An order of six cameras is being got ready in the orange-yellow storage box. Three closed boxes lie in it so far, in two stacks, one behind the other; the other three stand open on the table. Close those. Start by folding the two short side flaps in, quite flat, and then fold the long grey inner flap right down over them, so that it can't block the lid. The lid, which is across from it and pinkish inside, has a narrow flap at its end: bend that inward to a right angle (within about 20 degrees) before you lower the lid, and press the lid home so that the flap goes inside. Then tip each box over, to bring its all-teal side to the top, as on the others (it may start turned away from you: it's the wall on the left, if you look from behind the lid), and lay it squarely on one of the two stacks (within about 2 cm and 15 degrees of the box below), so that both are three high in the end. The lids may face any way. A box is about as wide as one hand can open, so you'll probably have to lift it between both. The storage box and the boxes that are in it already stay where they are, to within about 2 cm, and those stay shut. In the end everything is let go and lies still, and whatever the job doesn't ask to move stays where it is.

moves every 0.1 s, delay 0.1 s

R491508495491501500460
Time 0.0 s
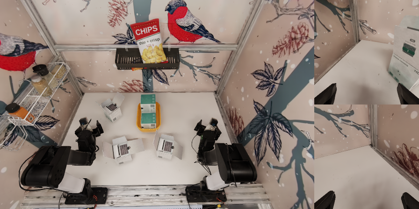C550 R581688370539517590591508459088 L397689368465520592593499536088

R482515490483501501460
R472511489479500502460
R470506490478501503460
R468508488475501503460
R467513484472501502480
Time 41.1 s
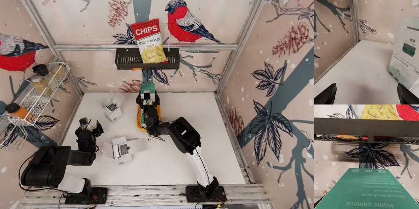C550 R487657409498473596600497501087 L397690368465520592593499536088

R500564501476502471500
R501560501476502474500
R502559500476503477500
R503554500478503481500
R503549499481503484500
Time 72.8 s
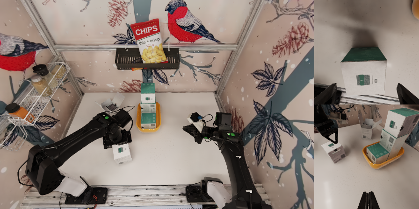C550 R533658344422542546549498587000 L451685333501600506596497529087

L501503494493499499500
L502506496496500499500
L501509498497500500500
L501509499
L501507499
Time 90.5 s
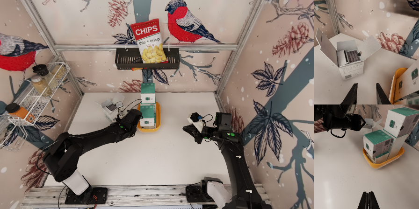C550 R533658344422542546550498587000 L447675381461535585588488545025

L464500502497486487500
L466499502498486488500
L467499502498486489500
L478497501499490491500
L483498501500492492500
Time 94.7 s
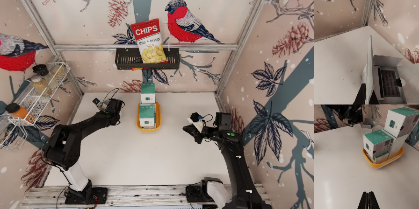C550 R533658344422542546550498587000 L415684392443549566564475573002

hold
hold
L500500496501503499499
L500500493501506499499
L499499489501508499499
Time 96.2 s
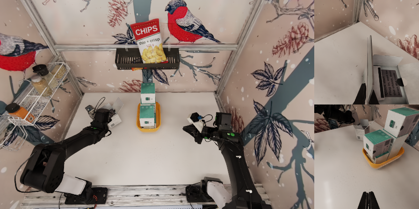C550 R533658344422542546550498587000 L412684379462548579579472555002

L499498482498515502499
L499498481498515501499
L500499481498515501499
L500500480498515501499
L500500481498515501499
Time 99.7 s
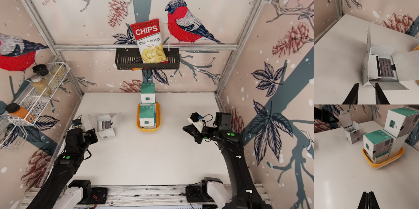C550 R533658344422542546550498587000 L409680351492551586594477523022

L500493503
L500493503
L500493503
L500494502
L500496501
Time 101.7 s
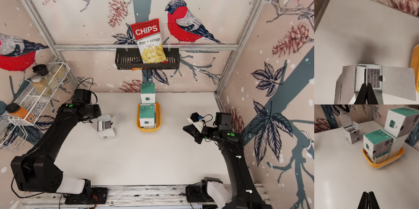C550 R533658344422542546550498587000 L413668373495585553595487529000

L501529510479504500500
L502530502479504500500
L503529504480503500500
L503531505480503500500
L505535502479503500500
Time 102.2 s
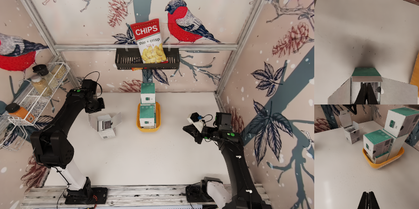C550 R533658344422542546550498587000 L414673385496592539595491529000

L508537499478504500500
L510538500479504500500
L511539501480504500500
L514529480485504499500
L515520458488503499500
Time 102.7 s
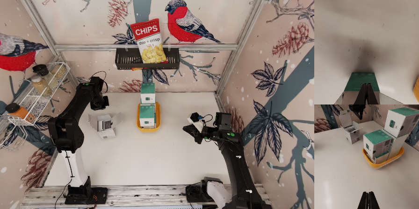C550 R533658344422542546550498587000 L416683393497596526596495529000

L513511447491502500500
L511504456496501499500
L509504467
L504520471497499500500
L502533473494499501500
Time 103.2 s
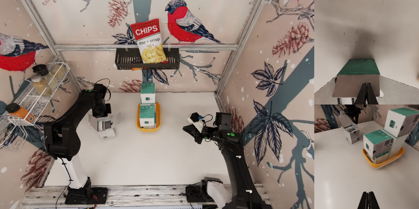C550 R533658344422542546550498587000 L420687380498598521596496526000

L501509464495498503500
L500479455498497504500
L502457447503496505500
L502454442506494505500
L501477439504492506500
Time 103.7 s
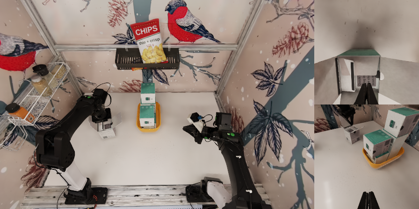C550 R533658344422542546550498587000 L422685371497597525596497527000

L500499442501489506500
L499520452501486505500
L498529463504484505500
L495539476505482504500
L494543487506481504500
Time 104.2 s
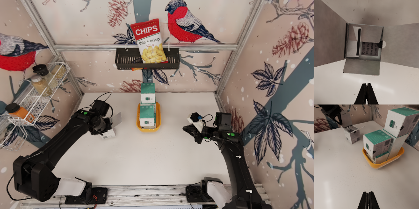C550 R533658344422542546550498587000 L426681352490593536593496537000

L493534494505484503500
L490513510502489503500
L486494523500494502500
L486491524497497502500
L486497522497499503500
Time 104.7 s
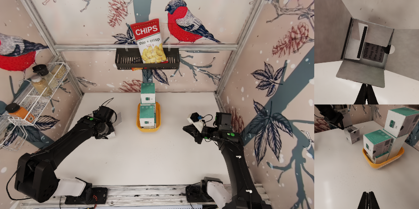C550 R533658344422542546550498587000 L425686356484590541587493550000

L490506518495501503500
L491517516494502503500
L491523517495502502500
L491528510495502503500
L492530506496502504500
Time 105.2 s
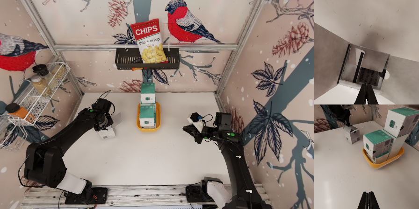C550 R533658344422542546550498587000 L422686367482589542585493552000

L499518492502501508500
L504508479507500512500
L512502470513500514500
L517494471519499514500
L518500478521496514500
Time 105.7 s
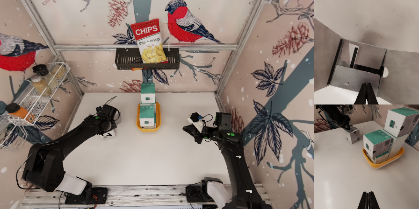C550 R533658344422542546550498587000 L427690363478583551588495547000

L519508484521493514500
L520512494521492514500
L520512502521491514500
L516509511520491514500
L511504515519492513500
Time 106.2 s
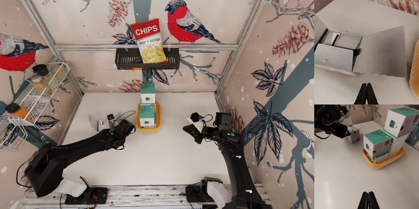C550 R533658344422542546550498587000 L440691360470565570589493544000

L506497516517493511500
L501493512512494508500
L501492511509495508500
L500495509506497508500
L500500507504498510500
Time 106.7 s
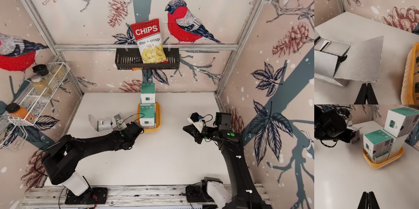C550 R533658344422542546550498587000 L447691367462548579587490548000

L499503505502498510500
L499503504501499511500
L499502504500499510500
L499502503500499511500
L499503503500499511500
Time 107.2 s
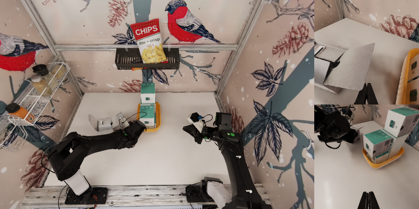C550 R533658344422542546550498587000 L449690370459542581587490549000

L498505501499500510500
L496506498498500509500
L494506496497500509500
L494507495496499509500
L493508495496499509500
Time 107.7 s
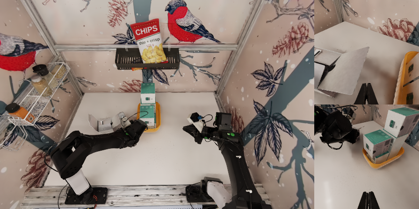C550 R533658344422542546550498587000 L450689372459539582587490548000

L493508495496499508500
L494509495496499508500
L495507495496500506500
L496505496497500504500
L497503498
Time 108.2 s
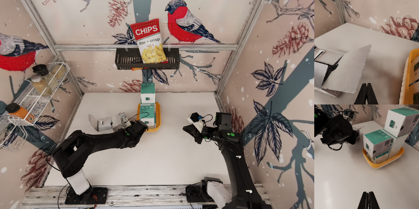C550 R533658344422542546550498587000 L449690371456538581587496549000

L498502498
hold
hold
L492492497
L484483495499500500500
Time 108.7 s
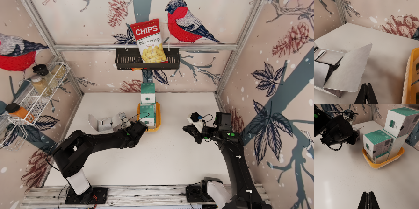C550 R533658344422542546550498587000 L449691371455539581587499549000

L479473494500501499500
L478462496502501496500
L472467495502501495500
L466476494501502496500
L466485493500503497500
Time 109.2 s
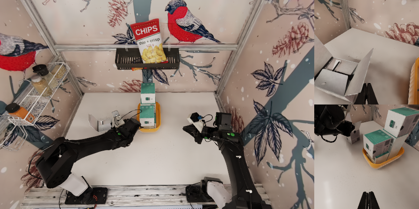C550 R533658344422542546550498587000 L442682369455537581587498549000

L467493495501503497500
L469497496503504496500
L470507497504504495500
L473512499506504495500
L484520503506505495500
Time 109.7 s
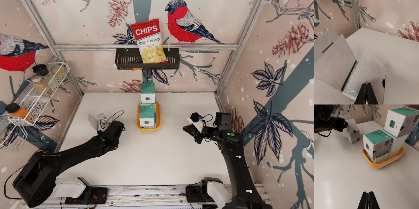C550 R533658344422542546550498587000 L422684363452539579586501552000

L493525505506505495500
L500520508506505495500
L504513508503505495500
L506506506501505496500
L507489503498512495500
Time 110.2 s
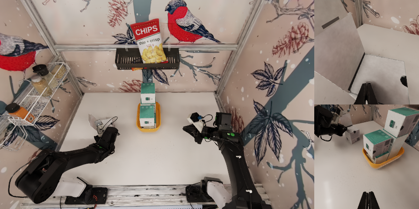C550 R533658344422542546550498587000 L417693362453538580586500551000

L507470503499519493500
L505451502501524491500
L505440502503527491500
L506444501503529492500
L507446502503530493500
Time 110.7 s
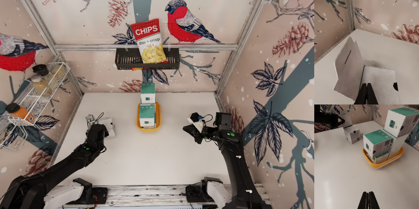C550 R533658344422542546550498587000 L414681361467538586592493539000

L506453503505530494500
L506456505508531494500
L505463512510531494500
L506467516512530494500
L512469516512526496500
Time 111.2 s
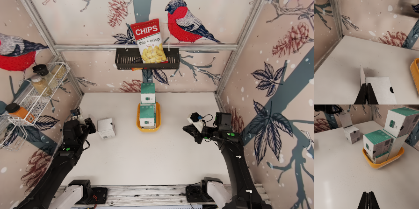C550 R533658344422542546550498587000 L406667362492537592597483515000

L514471517512522497500
L512469517513518498500
L507470518513514499500
L503470516513510499500
L503470514513509500500
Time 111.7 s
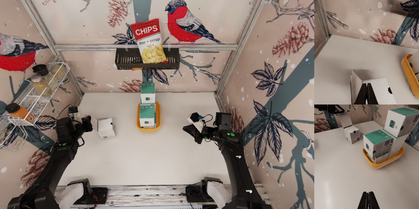C550 R533658344422542546550498587000 L405669366508538592597478500000

L502469513513508500500
L501469513512508501500
L501470513512507501500
L501470512512507501500
L502471510511506501500
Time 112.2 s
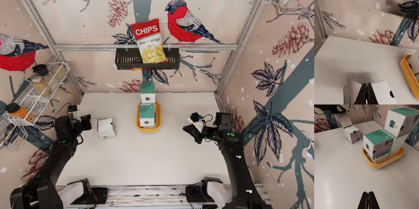C550 R533658344422542546550498587000 L403669369512536592597476497000

L503470508511506501500
L504470507511506501500
L504471506511505501500
L504472506511505501500
L504472506510505502500
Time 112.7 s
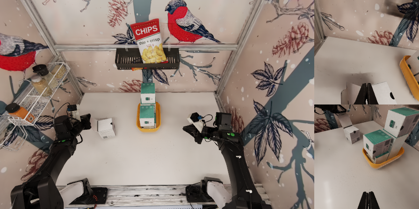C550 R533658344422542546550498587000 L403669370514535593597475495000

L503475505509504501500
L502482503507503501500
L502492501503501501500
L501498500
hold
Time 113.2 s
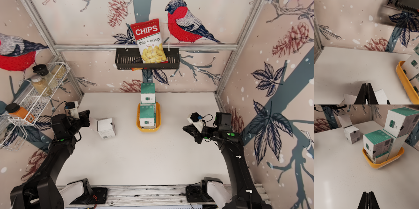C550 R533658344422542546550498587000 L404662371517527595597477489000

hold
L492499496502501495500
L484498494505503491500
L474501491505502486500
L473510490503502483500
L485518492500502486500
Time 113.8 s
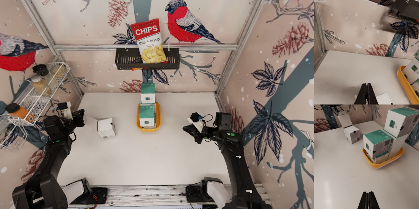C550 R533658344422542546550498587000 L396659370517520597596473489000

L495518495498502490500
L502515498499502494500
L502514499499500496500
L509523501498499496500
L516529503497499496500
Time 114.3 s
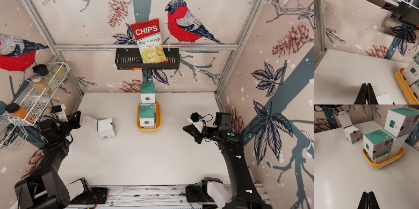C550 R533658344422542546550498587000 L392661369519516597594467488000

L518531504497499496500
L515529503497498496500
L510527501496498496500
L509529499495499495500
L502516490494500495500
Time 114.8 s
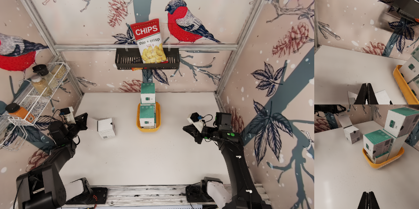C550 R533658344422542546550498587000 L399668371521517596593465486000

L496502482495500495500
L490493476497501497500
L486492473499501497500
L484507473499502498500
L484518473499503499500
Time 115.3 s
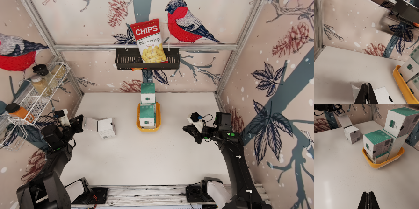C550 R533658344422542546550498587000 L394664364519515597593465487000

L487535476498503499500
L491542480498503500500
L498533488499503500500
L501530496499502501500
L503525501501500502500
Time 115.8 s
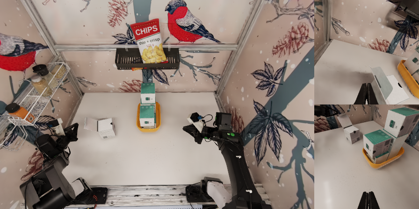C550 R533658344422542546550498587000 L387674357518516597593464488000

L502526502
L506524502498499499500
L508516504
L510514504498500499500
L508517502497499497500
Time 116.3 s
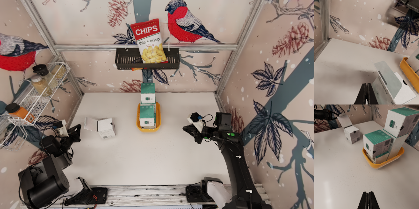C550 R533658344422542546550498587000 L389680359520516597593466487000

L506519501496498496500
L506519500495498496500
L507518500495499495500
L507518500495499495500
L506517499495498495500
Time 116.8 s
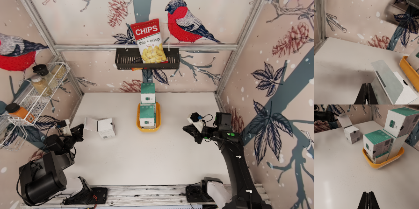C550 R533658344422542546550498587000 L391682361521516596593466486000

L504516498496498495500
L502513496496498496500
L502513496496498496500
L502513495496498496500
L502513495496498496500
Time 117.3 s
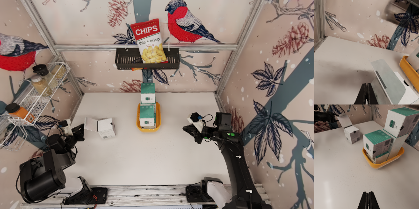C550 R533658344422542546550498587000 L392684362521517596593465486000

L502511496496499496500
L501507499498500498500
L501504500
L501503500
hold
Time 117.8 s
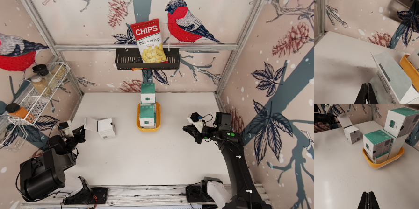C550 R533658344422542546550498587000 L392686361520520596592462489000

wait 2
L500501500497499502500
L499503500494497504500
L517487505495496505500
L533469511498496505500
L540465515501497505500
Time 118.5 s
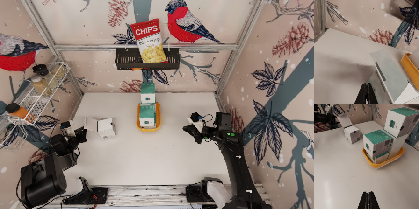C550 R533658344422542546550498587000 L397685362519523595593464490000

L531473516502495502500
L513491512499493500500
L514500511499492499500
L520499513502494499500
L528507514503496499500
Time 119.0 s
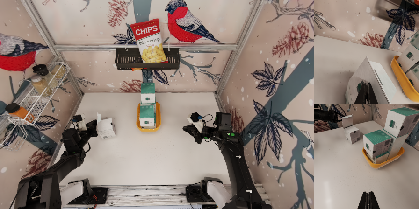C550 R533658344422542546550498587000 L412678366520521596594468488000

L526514514504496499500
L512510510505495499500
L505508507505495499500
L503503506507496499500
L504507505505497499500
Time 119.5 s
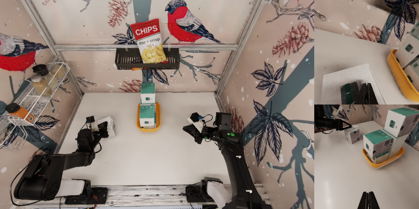C550 R533658344422542546550498587000 L423687369521524595593467488000

L505510503503499500500
L501505502502499500500
L499510500497499500500
L498508497494499500500
L498505496492499501500
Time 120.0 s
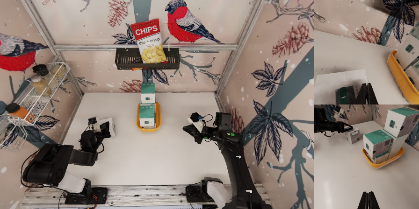C550 R533658344422542546550498587000 L425690370520520596593467487000

L497507496484499502540
L496508497479498503540
L494508500475498503540
L493515498470497504540
L492517496468497505540
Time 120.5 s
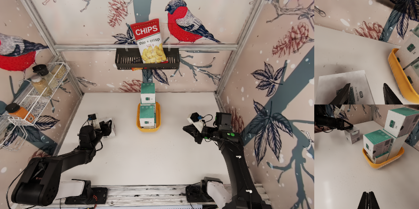C550 R533658344422542546550498587000 L424687370519530593594466491046

L492514494468498505522
L491511492469498505506
L491510491469498506500
L490510491469497506500
L489512490468497507500
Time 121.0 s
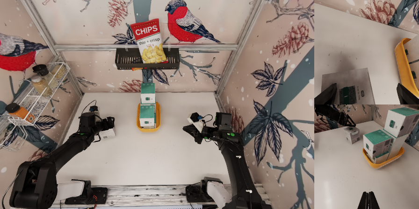C550 R533658344422542546550498587000 L424686373516560578595469505087

L489512488468497507500
L489510487469498507500
L489508486469498506500
L489507486469498506500
L489506485469498507500
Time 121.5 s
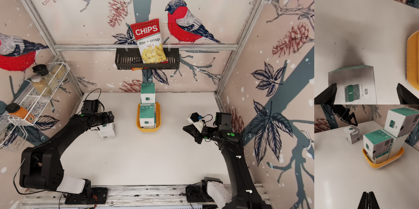C550 R533658344422542546550498587000 L422686375511583555596477516087

L488505484468498507500
L488504482468498507500
L488503480468498507500
L488502481470497506500
L489500483472497506500
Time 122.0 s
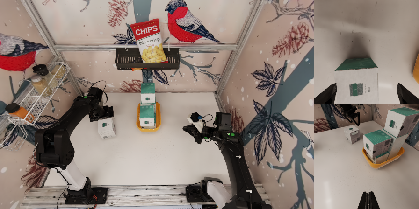C550 R533658344422542546550498587000 L421685377505596528597489523087

L490500484477497505500
L491503483483498504500
L492506481488498502500
L493507485492498502500
L494509490495498501500
